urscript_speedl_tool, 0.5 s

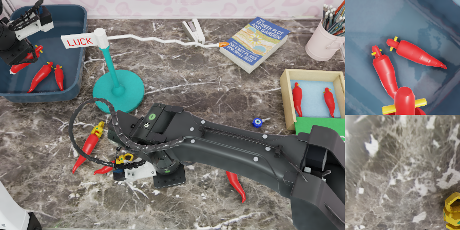R -5 640 179, 9 100 2, -18 -1 98, 25. L -371 560 464, 10 95 30, 65 17 -74, 28. Camera 716, 0 89 46, 100 0 0

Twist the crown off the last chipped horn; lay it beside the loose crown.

speedl(in_tool([0.026, -0.009, 0.075, 0.01, -0.09, -0.02]), a=5) # right
rq_move(255) # right
speedl(in_tool([0.010, -0.014, 0.113, 0.06, -0.04, 0.02]), a=5) # left
rq_move(255) # left
